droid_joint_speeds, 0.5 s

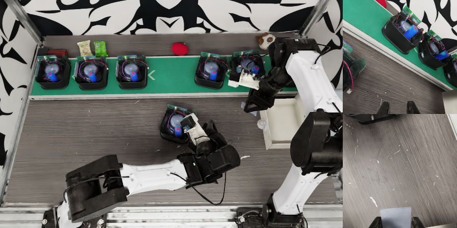R joints -1 112 98 -86 -22 -67, 335 -252 146, -15 38 -91, 88 -38 -30, 26. L joints -72 119 76 1 -56 -79, 281 -124 121, 91 -14 -38, 13 -78 61, 17. Camera -17 -20 881, 41 2 -91, -1 -100 -2

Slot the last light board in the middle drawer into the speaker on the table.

[0.15, 0.09, -0.10, 0.25, -0.35, 0.56, 0.73, 0.00, 0.01, 0.01, -0.02, 0.00, 0.00, 0.80]
